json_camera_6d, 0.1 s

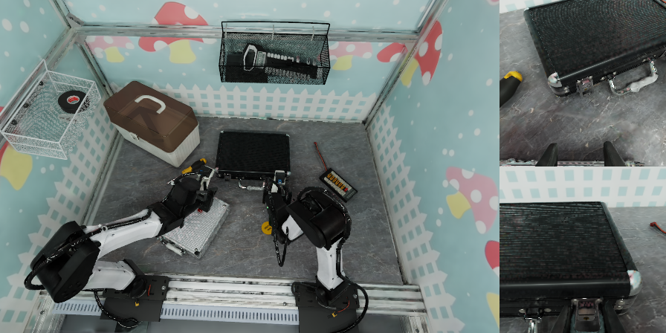R 106 58 1016, 7 -69 72, 100 7 -3, 25. L -140 78 936, 37 -29 88, 88 41 -24, 34. Camera 945, 2 -53 -85
{"right": {"position": [0.106, 0.058, 1.016], "rotation": [0.035, -0.724, -0.689, 0.997, 0.073, -0.026], "gripper": 0.025}, "left": {"position": [-0.140, 0.078, 0.936], "rotation": [0.287, -0.866, -0.410, 0.882, 0.406, -0.240], "gripper": 0.034}}

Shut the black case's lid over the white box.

{"right": {"position": [0.108, 0.060, 1.018], "rotation": [0.041, -0.733, -0.679, 0.996, 0.083, -0.030], "gripper": 0.000}, "left": {"position": [-0.140, 0.078, 0.936], "rotation": [0.287, -0.865, -0.411, 0.881, 0.406, -0.241], "gripper": 0.034}}
